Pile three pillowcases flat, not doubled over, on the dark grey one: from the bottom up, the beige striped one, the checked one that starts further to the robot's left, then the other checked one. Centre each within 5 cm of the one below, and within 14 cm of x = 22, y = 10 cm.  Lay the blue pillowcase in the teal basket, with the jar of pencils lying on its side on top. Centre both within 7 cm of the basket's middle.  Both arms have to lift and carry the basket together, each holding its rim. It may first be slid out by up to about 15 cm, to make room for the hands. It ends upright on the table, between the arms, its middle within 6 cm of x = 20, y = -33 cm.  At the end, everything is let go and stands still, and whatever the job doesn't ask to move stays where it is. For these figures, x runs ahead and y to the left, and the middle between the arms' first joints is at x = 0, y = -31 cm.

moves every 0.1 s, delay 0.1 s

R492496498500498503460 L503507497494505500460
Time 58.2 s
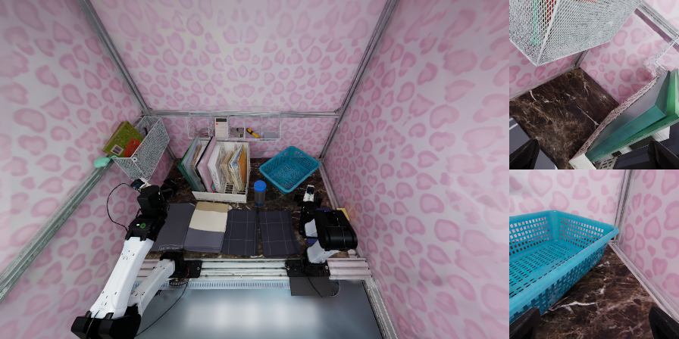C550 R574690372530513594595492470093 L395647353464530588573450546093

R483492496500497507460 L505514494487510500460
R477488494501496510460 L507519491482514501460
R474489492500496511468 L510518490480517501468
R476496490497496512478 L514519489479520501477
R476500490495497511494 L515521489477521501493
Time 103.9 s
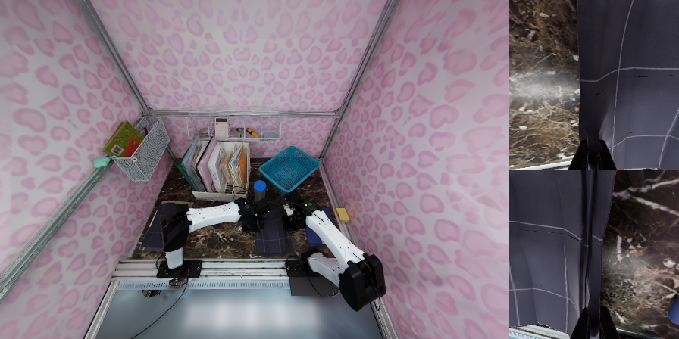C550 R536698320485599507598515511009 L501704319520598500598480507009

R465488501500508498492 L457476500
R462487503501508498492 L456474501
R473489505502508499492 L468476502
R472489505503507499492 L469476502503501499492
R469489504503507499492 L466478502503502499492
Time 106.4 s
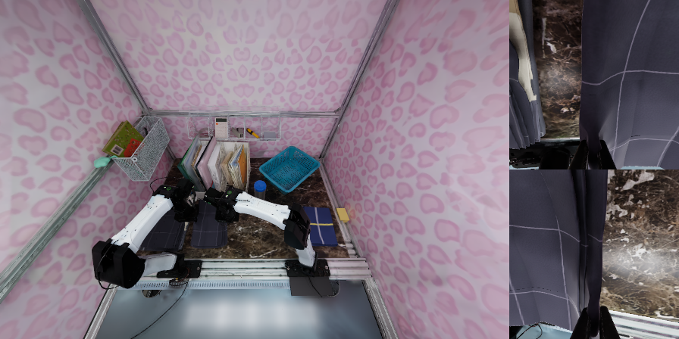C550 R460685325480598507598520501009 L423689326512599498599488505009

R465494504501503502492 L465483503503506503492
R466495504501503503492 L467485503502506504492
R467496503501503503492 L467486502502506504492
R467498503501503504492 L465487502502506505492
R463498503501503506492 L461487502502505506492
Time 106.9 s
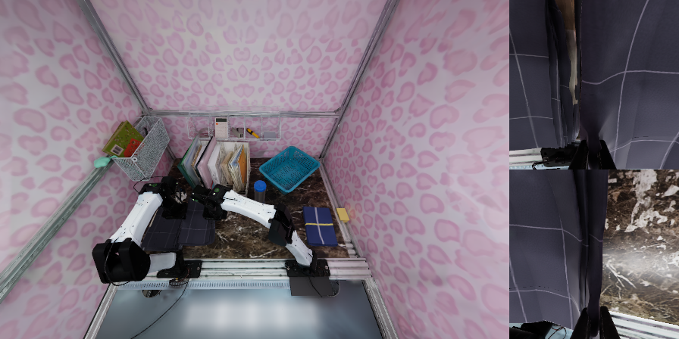C550 R446684328475597507597525500009 L409688328509600499600491503009

R459500503501503510492 L458489502501505508492
R456502503501503512492 L455490502501505510492
R459501502502503512492 L461490502501506510492
R453499503502504516492 L459490504502505511492
R449498504503504519492 L456491505503505513492
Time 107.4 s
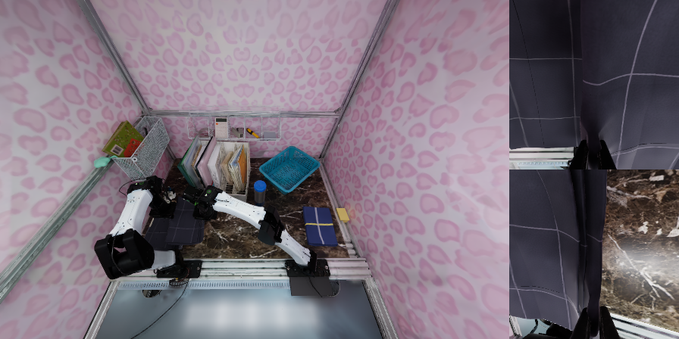C550 R433686328466594506594534499009 L393688329501600497600499501009

R458496505503504516492 L466490504503504511492
R455498506503504518492 L464490505503504512492
R452501507503504519492 L460491506503504513492
R448505507503504520492 L453495506503503514492
R447509507503504520492 L451498506503503514492
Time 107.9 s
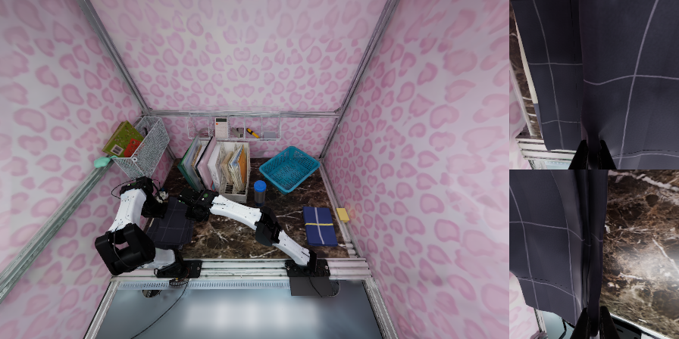C550 R419687328449586507586551498009 L379690330491600498600509499009

R453514507503504518492 L457503505503504513492
R460515506502504515492 L463507504502504512492
R466511506503504514492 L471508503501503510492
R473503507503503511492 L479502503501502508492
R479503507503503509492 L483501502502502507492
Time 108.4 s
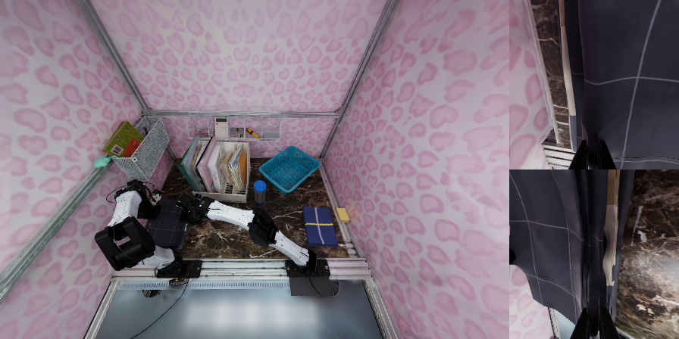C550 R409695329440579507579561496009 L367696331482598499598518497009

R482503506503503508492 L485501501502501506492
R484504506503503507492 L486502500501501505492
R486506506503503506492 L487501501501501505492
R487505505503503506492 L488500500501500505492
R487506505503504506492 L489500500501500505492
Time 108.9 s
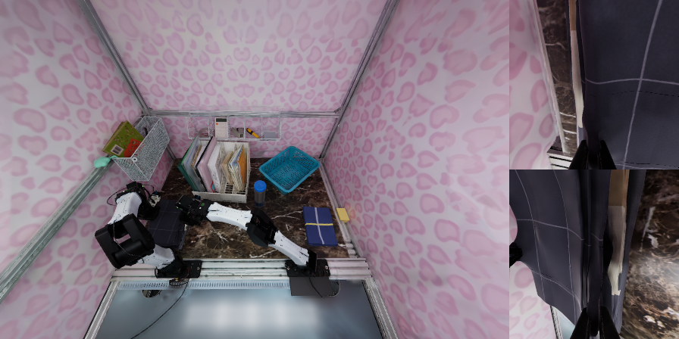C550 R406697329437577508577564497009 L364700332479598500598521496009

R488507505503504505492 L489500499501500505492
R487504505503503505492 L489500500501500505492
R487501506503503505492 L491497500501500504492
R489501505503503505492 L493495500500499504492
R490500505503503504492 L494493499500499503492
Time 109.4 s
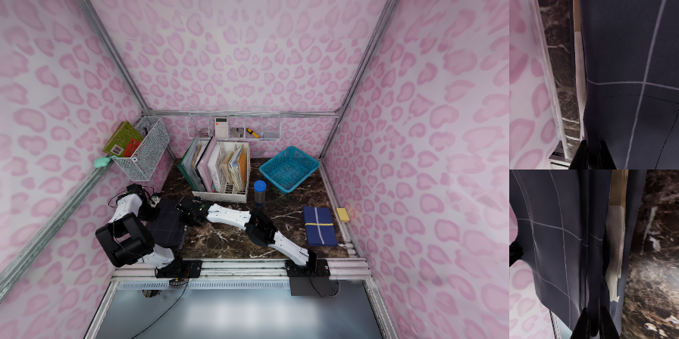C550 R405700329436577508577564496009 L362702332478597501597522495009

R490498505503503504492 L495493499
R490497505503504504492 L496492499
R490497505503503504492 L496492499
R491497505503503504492 L496492499
R494496505503503503492 L497492500
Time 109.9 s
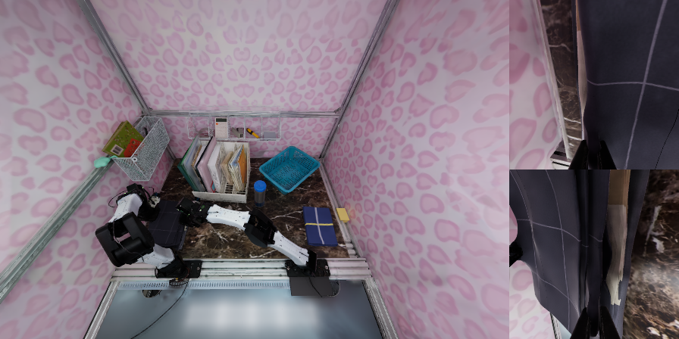C550 R404701329435576508576565496009 L362702332477597500597523495009

R496495506502503503492 L498492500
R498496506502503502492 L498493501
R500498505 L499495501
R502499503 L500497500
R502500502
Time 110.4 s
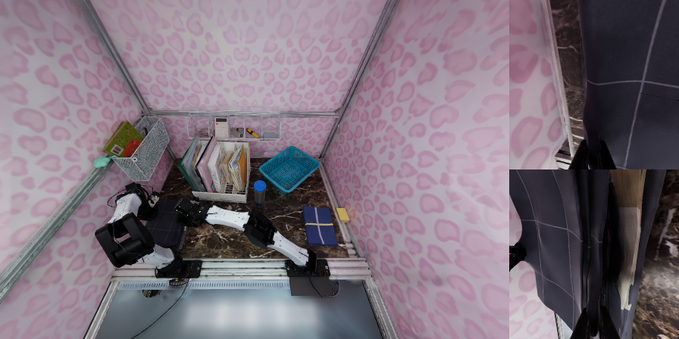C550 R402699329433573511573568497009 L361700332475597501597525495009

R503501501
R503501500
R503501500
R502499500
R500496501
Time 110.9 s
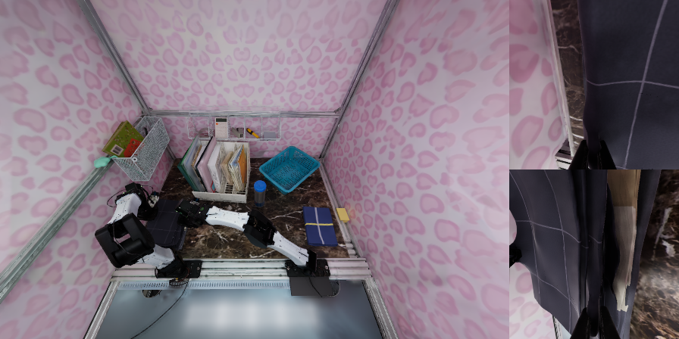C550 R403701329434574511574567497009 L361700332475597501597525495009

R500495501
R500495501
R500495501
R500495501
R500496501
R500496501
R500496501
R500496501
R500496501500500500527 L500500500500500500529
R500496501500500500527 L500500500500500500529
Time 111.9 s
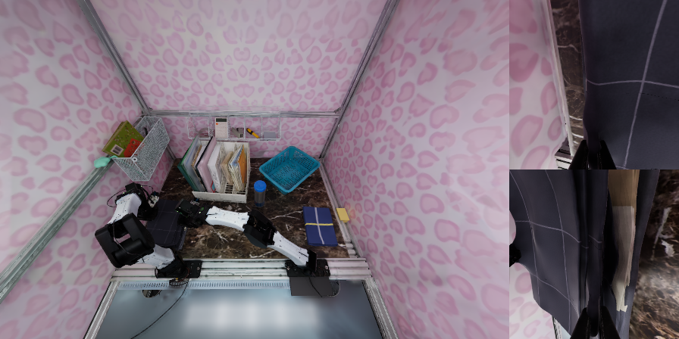C550 R403701329434574512574567496014 L361700332475597500597525496015

R500496499500499500520 L500500501501501500522
R500499495499497500500 L499500503
R500501492498496499500 L499500504
R499501492498496500500 L500501504
R510488493498496500500 L504490504
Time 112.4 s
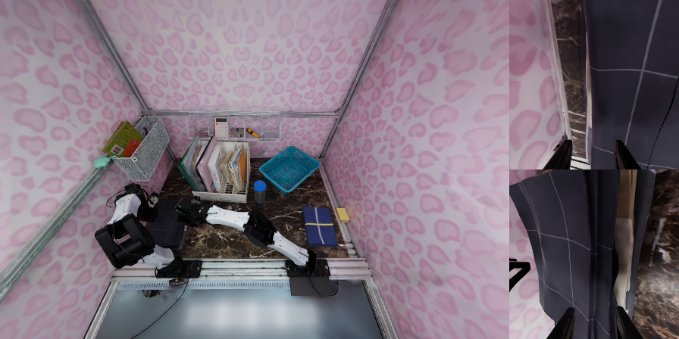C550 R403700331434574514574567495035 L361700330475597499597525497037

R521476494499497500500 L507478504
R533470496500498499500 L514470503504501498500
R538466499501498499500 L520467503506501495500
R530476501 L521477499505501493500
R533494499501498495500 L524485499507501490500
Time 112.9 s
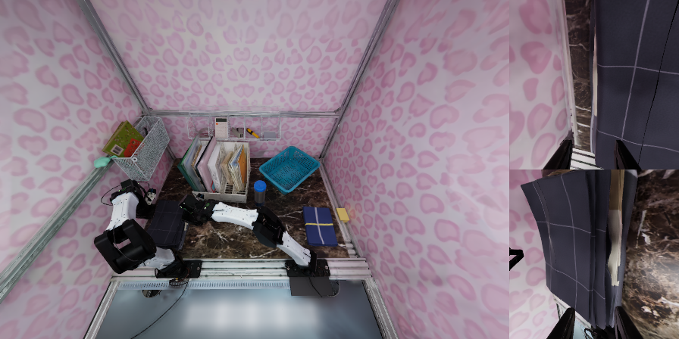C550 R412689329434574512574567495035 L362691332474596505596526498037

R539510497500498491500 L527491500509501488500
R535517495499498490500 L524494501509501489500
R537512497500499490500 L524495501510501488500
R539507498501499491500 L524498500509500487500
R542507497501499491500 L523500499508501487500
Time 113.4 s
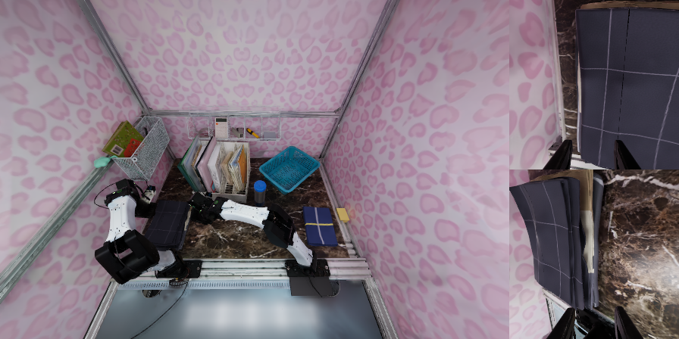C550 R426689328441580512580560496035 L370685332483597519598517499037

R545506499502499490500 L519502500506501490500
R546507500502500490500 L514504500503501492500
R549510499502500488500 L510506500501501494500
R537511500502500490500 L508507499500500495500
R538511500502499490500 L506507499499500495500
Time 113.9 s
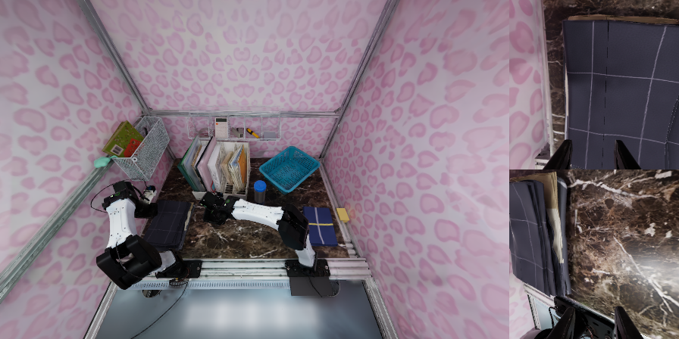C550 R441688327448584512585553497035 L373684333489596524599512499037

R541512499502499489500 L506506498499500496500
R551514498502500487500 L504504499499500497500
R540510499502500490500 L503504499
R540510499502500490500 L502503499
R543512499502499489500 L501502500
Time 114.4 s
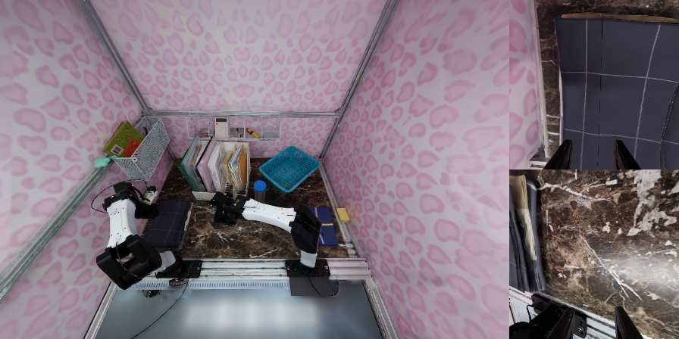C550 R455689327455588514589546498035 L374685332491597524600509499037

R551515498501499486500 L501502500
R542512499501500488500
R541511499501500489500
R545513498501500488500
R553515497501500486500
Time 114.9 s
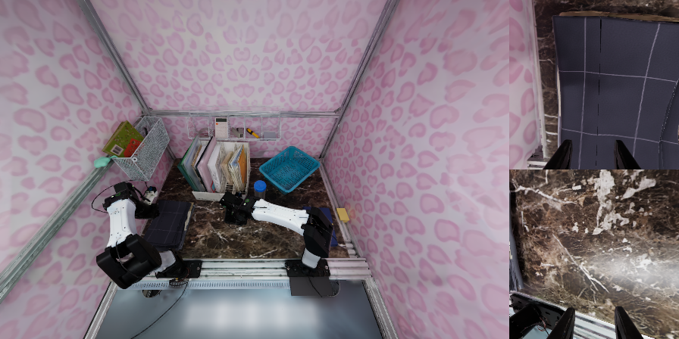C550 R471690326464592515593536498035 L374685332492597524600508500037

R542513498501500488500
R542512499502500489500
R545514499502500489500
R554515498502500487500
R542512499502500489500
